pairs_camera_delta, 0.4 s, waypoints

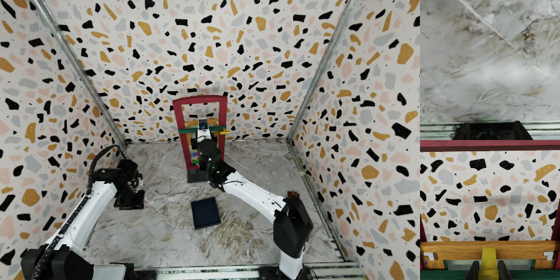R -31 -54 696, -11 -79 61, 99 -9 6, 18. L -311 285 704, 2 68 73, 100 -2 -1, 40. Camera 865, -2 -68 -73

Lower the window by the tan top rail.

R: position x=-1 y=-21 z=-23 rotation rx=+0.3 ry=+0.6 rz=+0.7 grip=-14 | L: position x=+0 y=+0 z=+0 grip=+1
